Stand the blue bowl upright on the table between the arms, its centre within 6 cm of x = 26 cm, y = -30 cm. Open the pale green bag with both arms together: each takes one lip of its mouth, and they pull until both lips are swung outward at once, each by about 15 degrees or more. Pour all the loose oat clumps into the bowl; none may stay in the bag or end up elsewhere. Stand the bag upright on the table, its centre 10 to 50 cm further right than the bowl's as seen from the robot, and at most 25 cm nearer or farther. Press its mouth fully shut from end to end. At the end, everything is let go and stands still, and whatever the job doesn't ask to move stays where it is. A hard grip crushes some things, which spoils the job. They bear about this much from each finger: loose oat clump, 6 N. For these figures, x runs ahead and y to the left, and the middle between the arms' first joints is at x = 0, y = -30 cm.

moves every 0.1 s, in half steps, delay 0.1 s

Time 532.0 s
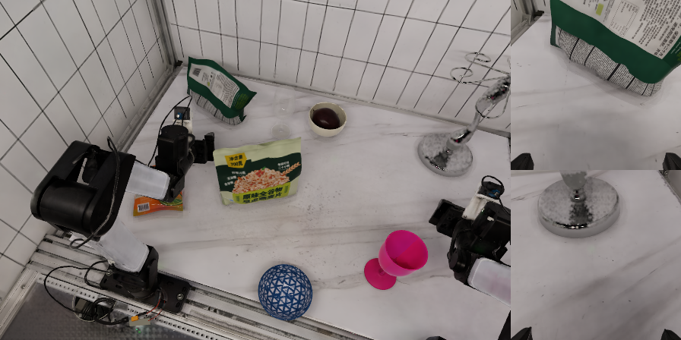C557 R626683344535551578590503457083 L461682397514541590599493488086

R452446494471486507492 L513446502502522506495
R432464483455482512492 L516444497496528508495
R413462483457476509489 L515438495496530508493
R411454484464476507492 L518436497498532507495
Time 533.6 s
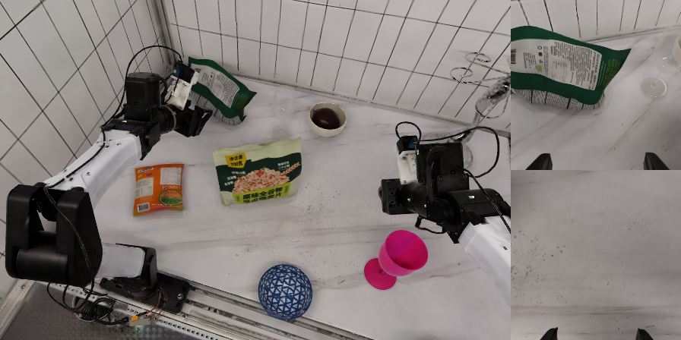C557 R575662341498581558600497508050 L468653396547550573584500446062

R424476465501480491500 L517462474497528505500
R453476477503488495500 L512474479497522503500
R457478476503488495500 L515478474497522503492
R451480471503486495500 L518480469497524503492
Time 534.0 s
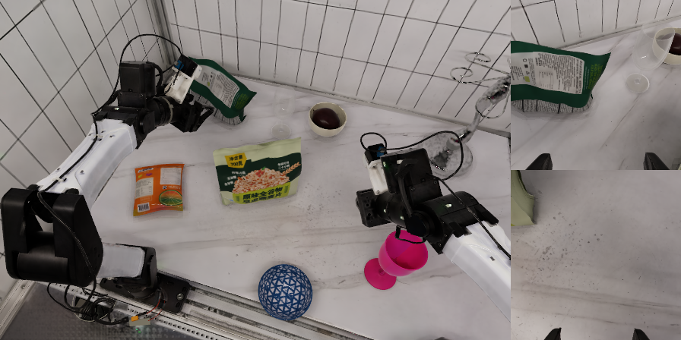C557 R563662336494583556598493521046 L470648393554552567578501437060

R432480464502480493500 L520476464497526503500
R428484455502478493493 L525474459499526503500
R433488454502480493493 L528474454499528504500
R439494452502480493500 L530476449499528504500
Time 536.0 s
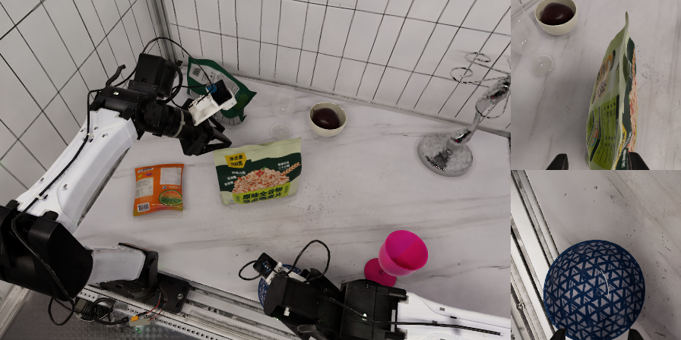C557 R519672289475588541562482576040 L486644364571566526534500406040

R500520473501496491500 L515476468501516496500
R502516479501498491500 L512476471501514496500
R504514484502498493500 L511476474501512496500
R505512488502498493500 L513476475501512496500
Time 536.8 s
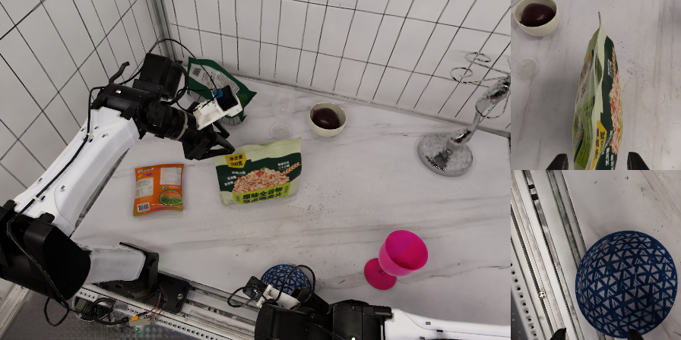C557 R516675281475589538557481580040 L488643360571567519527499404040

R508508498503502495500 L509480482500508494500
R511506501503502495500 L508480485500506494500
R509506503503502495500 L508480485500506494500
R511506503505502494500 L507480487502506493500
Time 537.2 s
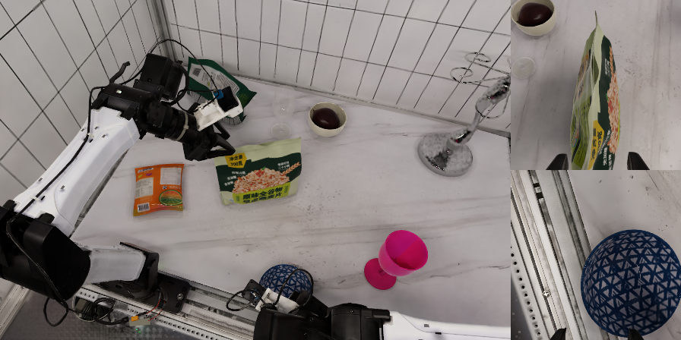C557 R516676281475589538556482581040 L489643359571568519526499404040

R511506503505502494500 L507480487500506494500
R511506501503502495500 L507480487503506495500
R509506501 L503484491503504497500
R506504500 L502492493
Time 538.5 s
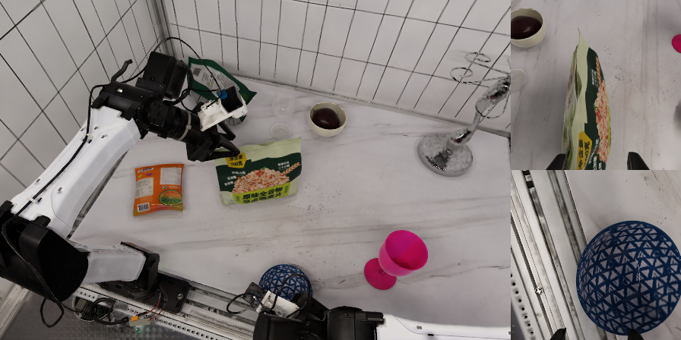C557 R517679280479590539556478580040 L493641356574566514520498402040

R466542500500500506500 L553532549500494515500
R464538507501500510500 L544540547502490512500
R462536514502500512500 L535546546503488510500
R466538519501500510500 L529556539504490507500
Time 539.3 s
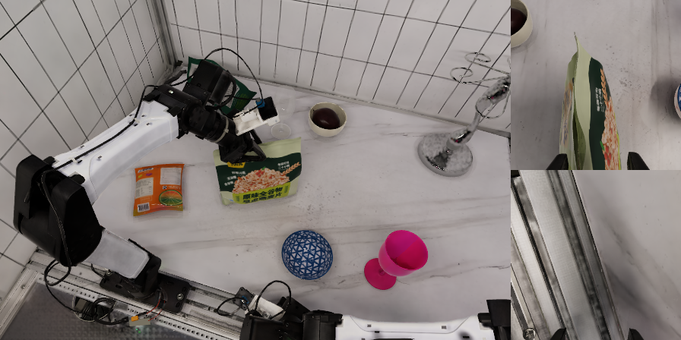C557 R513694283481590540556477579040 L506653362569571511518498402040

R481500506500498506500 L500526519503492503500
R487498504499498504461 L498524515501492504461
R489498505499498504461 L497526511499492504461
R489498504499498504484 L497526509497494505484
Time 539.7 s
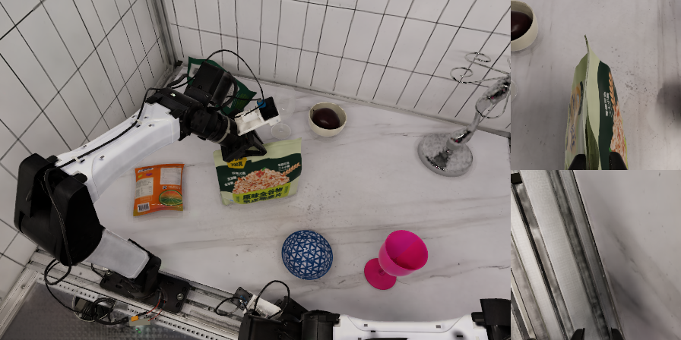C557 R511695283479589540556478579008 L506654364570570513519500402013

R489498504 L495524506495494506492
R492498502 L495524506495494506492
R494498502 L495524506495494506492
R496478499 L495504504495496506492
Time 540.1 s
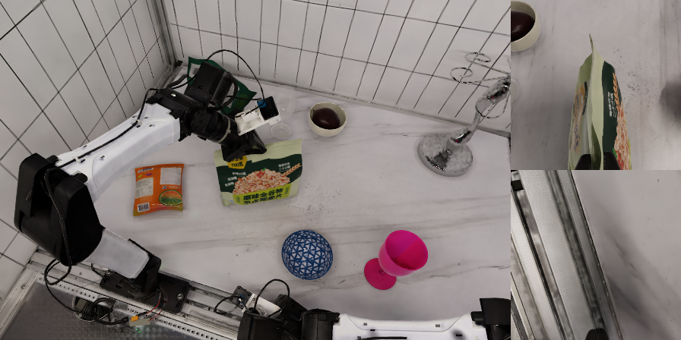C557 R511695284478589540556478580000 L506654364570570514519500402010

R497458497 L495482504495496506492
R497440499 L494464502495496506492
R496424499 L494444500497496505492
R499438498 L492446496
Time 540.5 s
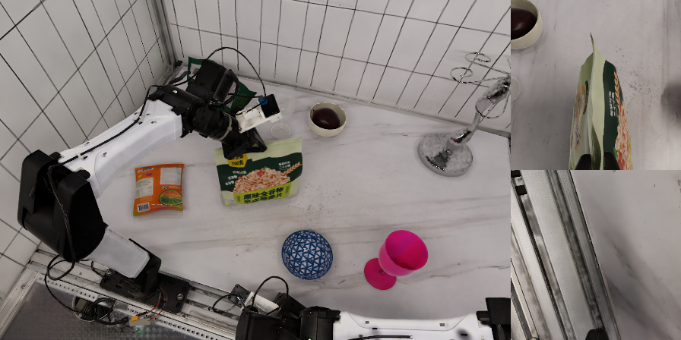C557 R510691284478589540556478580000 L506654365568572514521499402009

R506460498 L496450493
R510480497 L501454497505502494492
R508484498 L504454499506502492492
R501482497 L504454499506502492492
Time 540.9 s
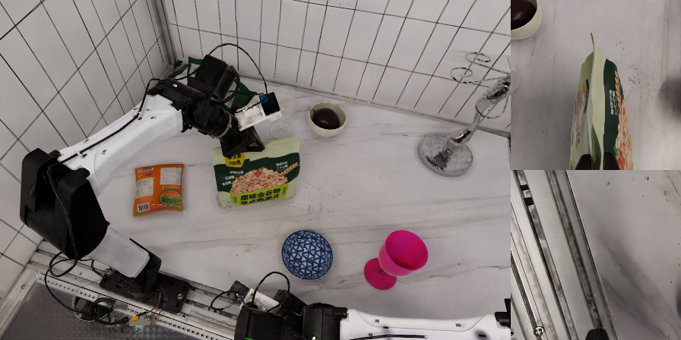C557 R510687284478589540556478580000 L505653365565575513522498403009

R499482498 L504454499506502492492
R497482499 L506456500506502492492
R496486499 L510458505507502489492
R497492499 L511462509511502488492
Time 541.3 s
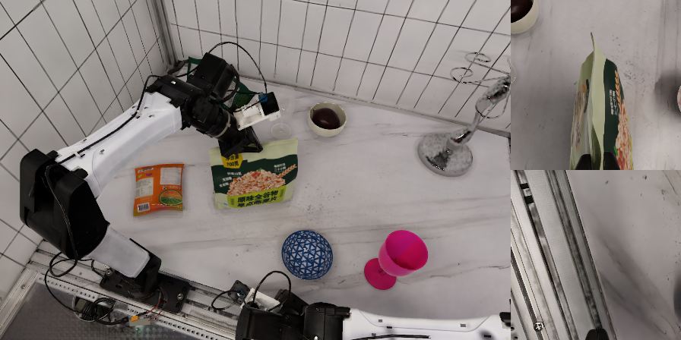C557 R510686284478589540556478580000 L504652363564576511523495403009

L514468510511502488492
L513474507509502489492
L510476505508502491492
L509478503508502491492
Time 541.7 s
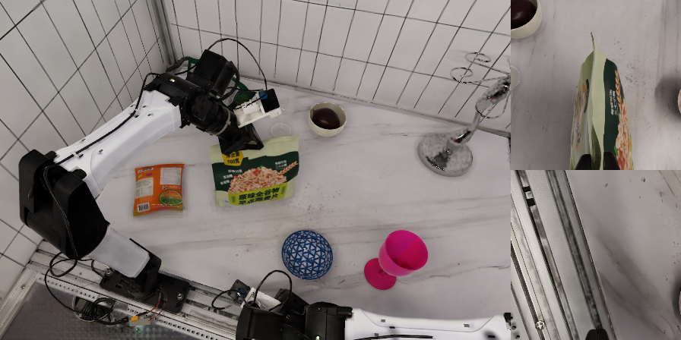C557 R510685284478589540556479580000 L505650364565575513523497403009

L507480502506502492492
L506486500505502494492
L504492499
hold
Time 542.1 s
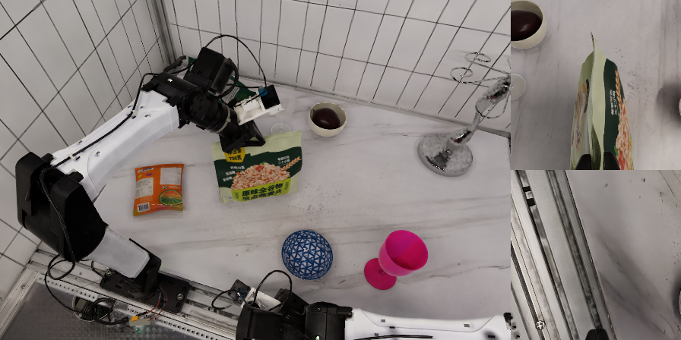C557 R510685284478589540556479580000 L506648365567573515522499402009

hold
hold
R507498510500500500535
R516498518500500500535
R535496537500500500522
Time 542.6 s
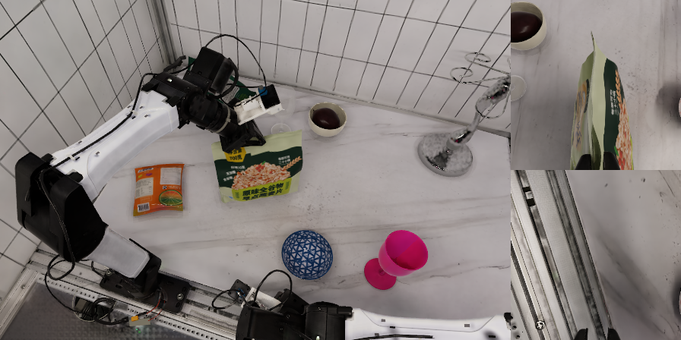C557 R510685284477589539556479580024 L506647365567572515522499402009

R553496550
R547506538
R549508537499492496500
R552510538498490494500
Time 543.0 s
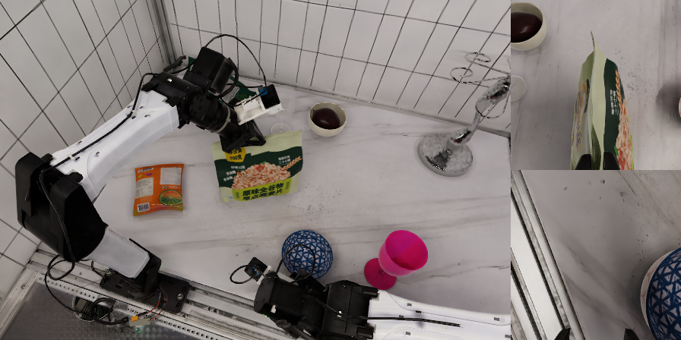C557 R517682292477588541560480578035 L506647365567572515522499402009

R549512535498492494500
R540518534501492496500
R534528529499490496500
R522548525498490494500
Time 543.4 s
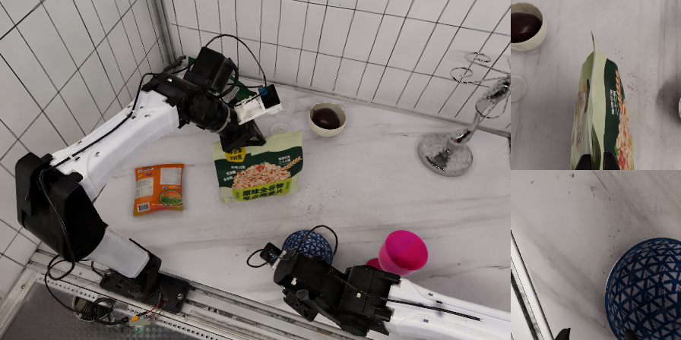C557 R524681299477588541560480578035 L506647365568572515522499402009

R509558522499492496500
R490562516499490498500
R484570515499492498500
R485558513
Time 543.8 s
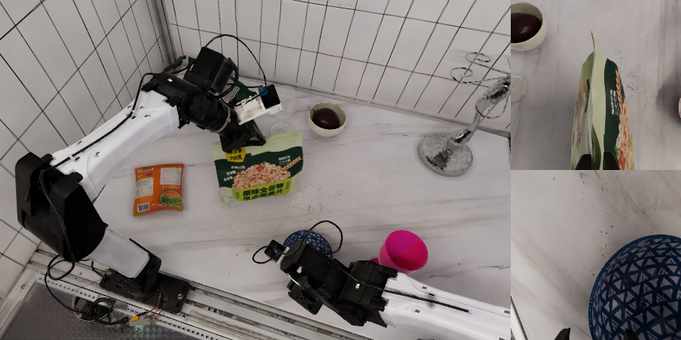C557 R526688303478589540558479579035 L506647365568572514522499402009

R489546512
R492528507
R497524503
R504522499497498499466
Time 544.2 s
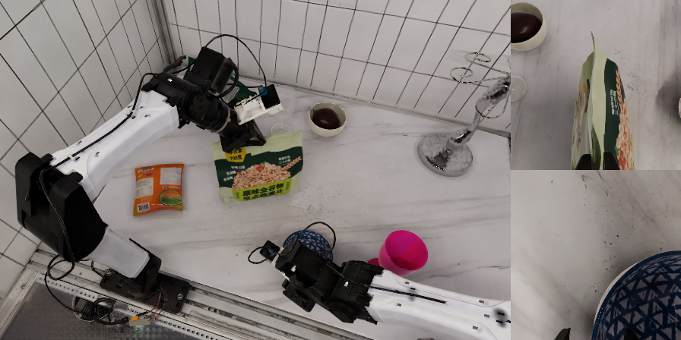C557 R524692305476588541557479579035 L506647365568572514522499402009

R507524496497498497466
R509526495496498495487
R509526495496498495500
R509524495496498495500
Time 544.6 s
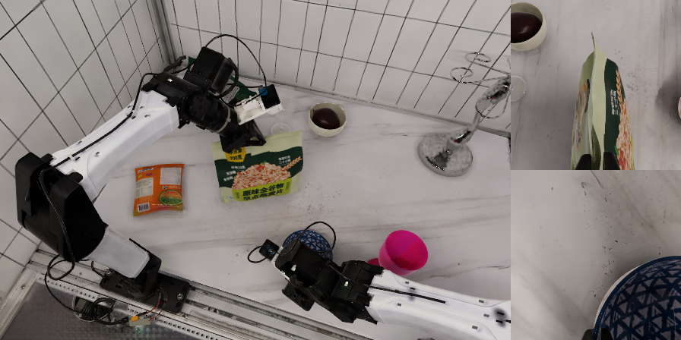C557 R523692305475588541557479579004 L506647365568572514522499402009

R508526493496498495500
R510504493496500495497
R512484492494500494497
R512466490494500494497
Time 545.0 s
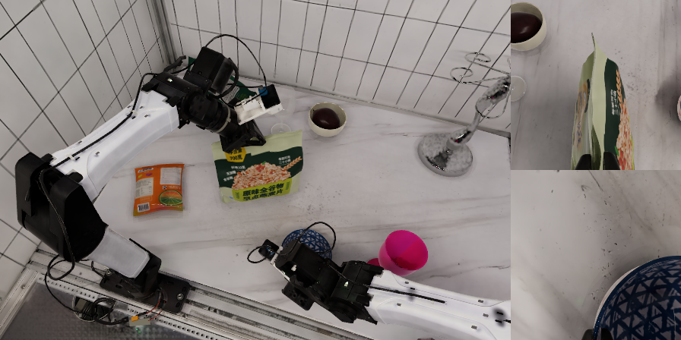C557 R523692306475587542557478579004 L506647365568572514522499402009

R512446492494500494497
R505448496
R499452503
R494458508506502506497
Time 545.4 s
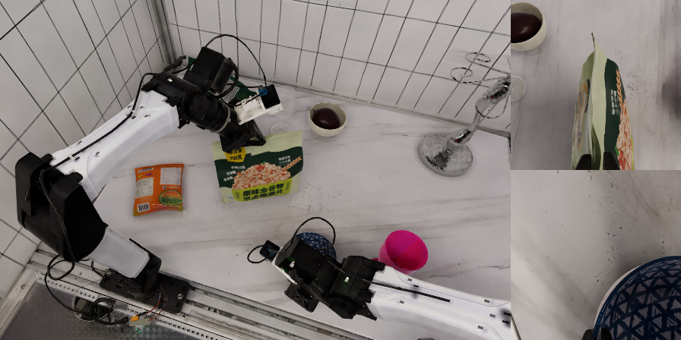C557 R525690303479591536555480581004 L506647365568572514522499402009

R493460511508502506497
R490460514509502508497
R488458514509502510497
R486462515511502509497
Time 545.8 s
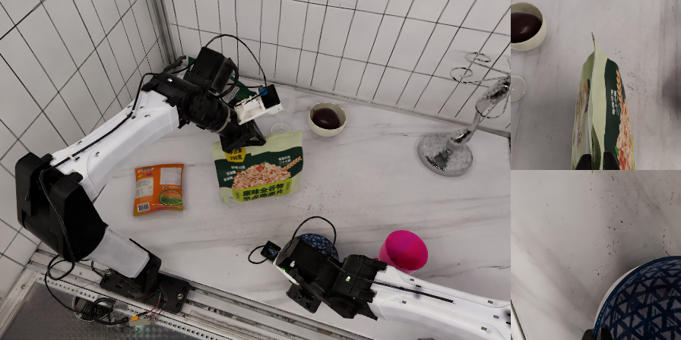C557 R526689303480591535555481581004 L506647365568572514522499402009

R491474511508502506497
R498490507
R502500506
hold
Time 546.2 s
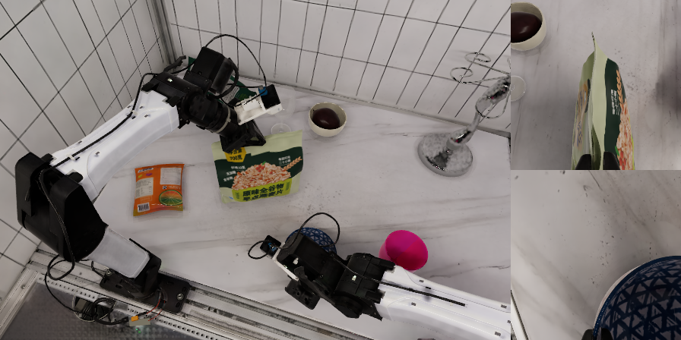C557 R524685304477589538556480580004 L506647365567572514522499402009

hold
hold
hold
hold
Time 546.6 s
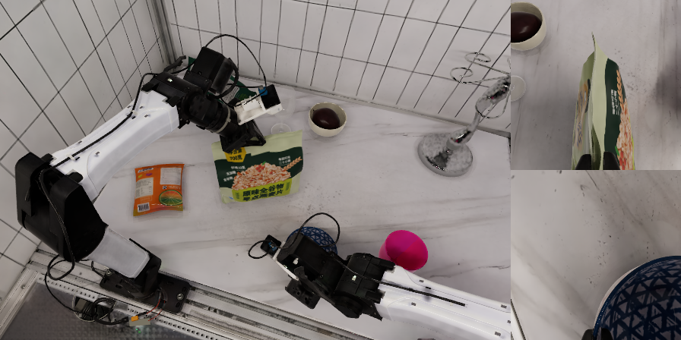C557 R524685304477589539556479580004 L506647365567572514522499402009

R493502511 L512500505500506500492
R488502521 L526500509500512500492
R476504543 L553502515498524501492
R468506560 L577510518497532499492
R467506554 L571514512496532499492
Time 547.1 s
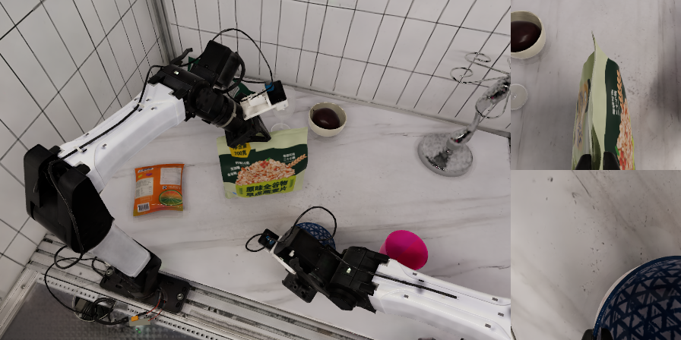C557 R523685309479589540558479579004 L510646367568573512517500401009

R461506556499492504497 L575516498495536497492
R458506555499490504497 L576512487493538498492
R459506557499492503497 L574510483493538498492
R460512554499492503497 L575516477491538499492
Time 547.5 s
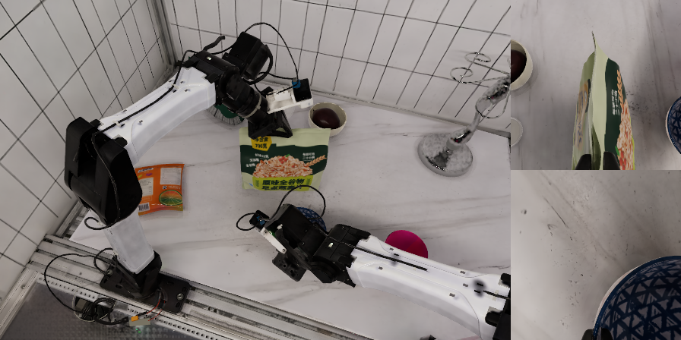C557 R519685319480589540559478578004 L523647370568573501501501400009

R459516550497492503497 L569526472491538499492
R469528535497492503497 L546538473490528501492
R477538522497492503497 L526548475488520502492
R485542507497492503497 L506552479488512502492
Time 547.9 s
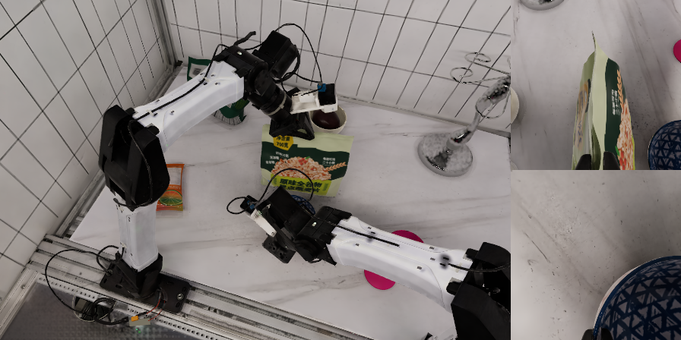C557 R514687327480589540558478578004 L534649369568572491485502401009

R488544502497492503497 L499554484490508501492
R491542499497494503497 L498556486490506501492
R496542493496494501497 L498548486490504501492
R500538492496494501497 L498534488491504499493
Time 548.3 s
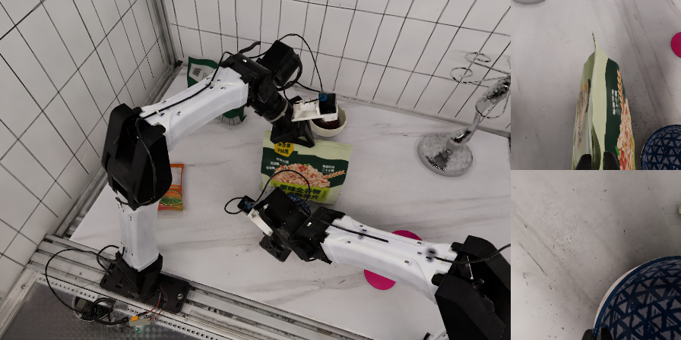C557 R513690329478589541558478578004 L534653368568573489483501401009

R499532490496494501497 L496532489492504500492
R499528490494494500527 L494528487490504501518
R501524489494494500527 L493528485490504501518
R503524489493494498518 L493526485490504503514
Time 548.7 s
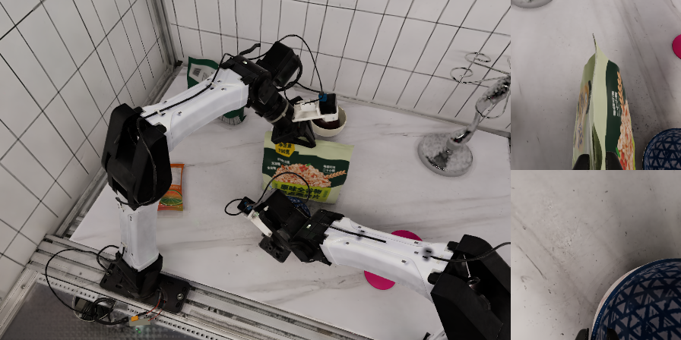C557 R512691329477588542558478578021 L536653368570571489482502402019

R504524486493496498500 L485534486490502509500
R509518482491496497500 L477534488488500514500
R512510477491496497500 L474528491488498516500
R518490469491496497500 L467512496488498516500
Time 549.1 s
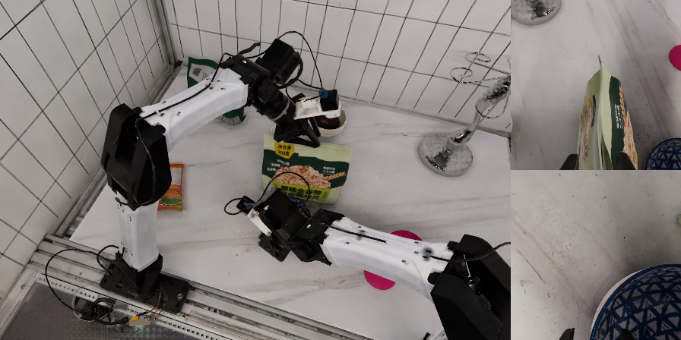C557 R512691330476587543558477578030 L537650368573567488480504402026

R526470463491496497500 L463504495487498519500
R538446467493492498500 L444510503484496522493
R549432474496488499500 L427522514479492527494
R544448480496488499500 L428546512476492530500
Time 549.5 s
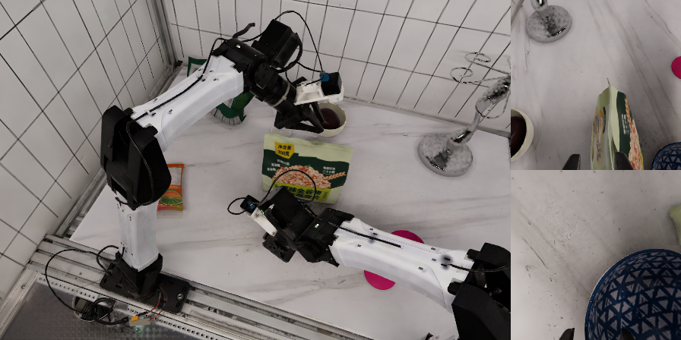C557 R515685328476587543557477579030 L537639370576564492481510402022

R550454491495484497493 L423562514474490531500
R551458497493480498493 L421578516472492532500
R556452504496478499500 L417582522470490532500
R555444508498474501500 L426578519473490529500
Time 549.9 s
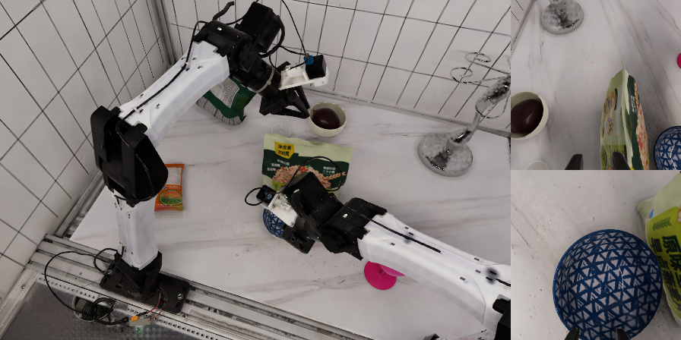C557 R523676330475586544555475580024 L528634375575566496485510402020

R550440507499470503500 L442580510473494527500
R550444507497468503500 L454584500471496528500
R532464494494472502500 L463582495472498525500
R531464491495472504493 L469582493472498525500
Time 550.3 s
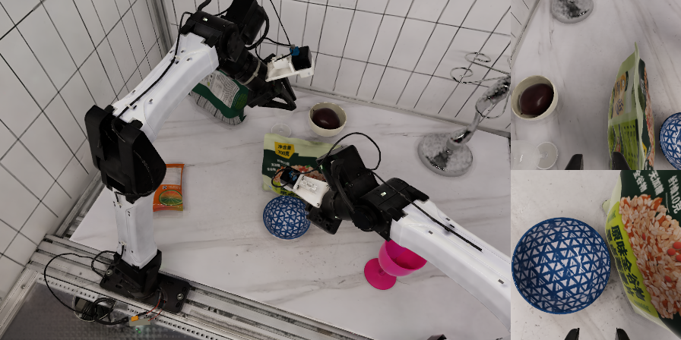C557 R534666337472585545549472582024 L522633379574567498488510401020

R533462492495470504493 L472586490472498523500
R542448502497468505500 L474584489472498523500
R530456497497474505500 L474584491472496523500
R522458497498470507500 L474584491472496523500
